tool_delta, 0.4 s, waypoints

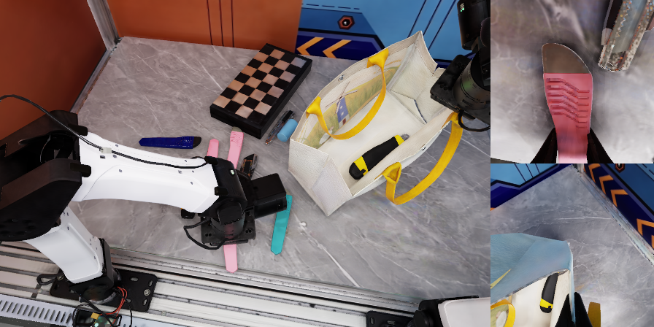R 368 406 398, 39 79 48, 73 5 -68, 4. L -35 670 268, -2 99 13, 99 1 10, 29. Camera 687, 0 83 56, 100 0 0

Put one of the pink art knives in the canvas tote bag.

R500500500500500500496 L503499474500500500471
